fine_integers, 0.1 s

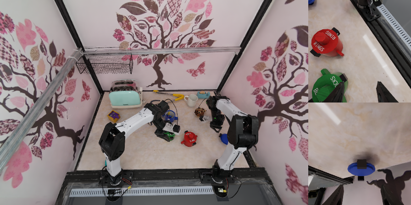R 271 -375 108, -26 -37 -89, 83 -56 -1, 58. L 191 -24 167, -34 -53 -77, -86 52 2, 48. Camera -139 68 879, 65 0 -76, -2 -100 -1
27113,-37545,10773,25333,13452,-6034,5783,19055,-2448,16655,12384,-21759,4162,4758

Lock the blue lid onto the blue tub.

26591,-38195,9033,25346,13467,-6090,5838,19058,-2453,16662,12384,-21759,4162,4800
